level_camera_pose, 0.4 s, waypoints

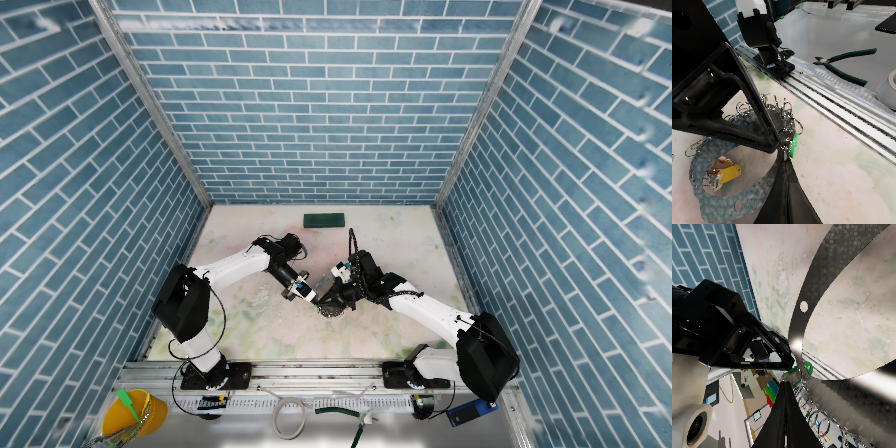R -35 731 305, -84 53 -7, 54 84 -11, 1. L -65 749 313, 68 58 -44, -64 20 -74, 1. Camera 894, 1 76 65, 100 -1 0
R491683326416553493554584489001 L484687328568558456436520426001

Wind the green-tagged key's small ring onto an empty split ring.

R491681330415552499552585492000 L483687325567557452434516426000
